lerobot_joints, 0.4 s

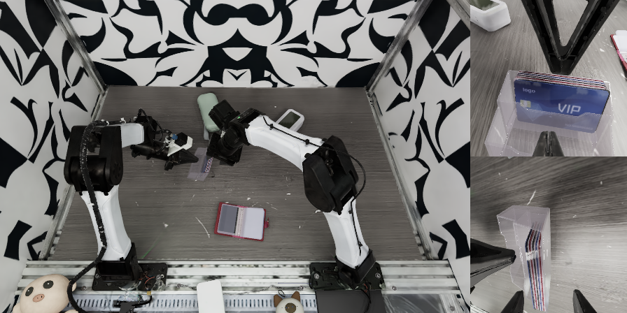R joints 43 126 106 -49 -14 57, 346 74 87, 8 41 -91, -19 -89 -42, 41. L joints 1 123 74 -42 64 93, 363 149 52, -3 -90 -44, -100 3 0, 0. Camera -93 18 839, 51 -1 -86, 0 -100 1
{"right_j1.pos": 42.9, "right_j2.pos": 126.3, "right_j3.pos": 105.6, "right_j4.pos": -49.0, "right_j5.pos": -14.0, "right_j6.pos": 57.2, "right_grip.pos": 45, "left_j1.pos": 1.5, "left_j2.pos": 123.0, "left_j3.pos": 74.0, "left_j4.pos": -41.6, "left_j5.pos": 63.7, "left_j6.pos": 92.9, "left_grip.pos": 0}

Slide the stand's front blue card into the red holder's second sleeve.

{"right_j1.pos": 42.9, "right_j2.pos": 125.6, "right_j3.pos": 105.0, "right_j4.pos": -48.7, "right_j5.pos": -14.1, "right_j6.pos": 57.2, "right_grip.pos": 44, "left_j1.pos": 1.8, "left_j2.pos": 125.0, "left_j3.pos": 73.1, "left_j4.pos": -39.2, "left_j5.pos": 59.5, "left_j6.pos": 92.9, "left_grip.pos": 0}
